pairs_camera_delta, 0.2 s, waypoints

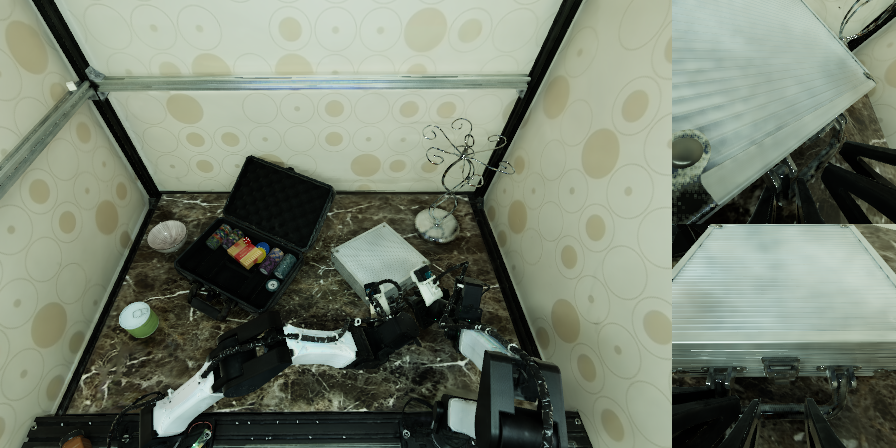R 205 196 915, -45 -14 88, 84 -41 36, 33. L 158 224 917, 36 -30 88, 84 -31 -45, 16. Camera 892, 1 -64 -77

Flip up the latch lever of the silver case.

R: position x=-2 y=-1 z=+2 rotation rx=+0.4 ry=-0.1 rz=+0.0 grip=+1 | L: grip=-16
